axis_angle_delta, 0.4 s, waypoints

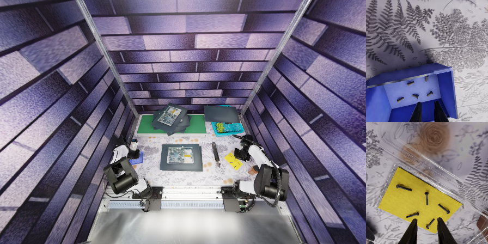R 224 -366 67, 10 -4 -99, -36 -93 0, 26. L 240 427 64, 22 -8 -97, 1 -100 8, 16. Camera -99 47 920, 63 1 -78, 0 -100 -2

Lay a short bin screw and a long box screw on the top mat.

right position: 0.5 -0.2 -4.2; rotation: 0.21 -0.26 0.94 1.8; gripper: 2.5
left position: 1.3 -0.2 -4.1; rotation: 0.58 -0.39 0.71 1.1; gripper: 1.8
